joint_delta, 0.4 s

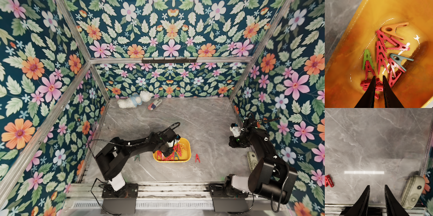R joints -22 76 51 -55 -5 -21, 238 -385 106, 20 1 -98, 0 -100 -1, 31. L joints -52 97 58 -33 1 4, 223 29 54, 17 -23 -96, -82 -57 -1, 14. Camera -109 54 904, 63 1 -77, 0 -100 -1

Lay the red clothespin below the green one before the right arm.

R500500500500500500499 L504586527499511538499
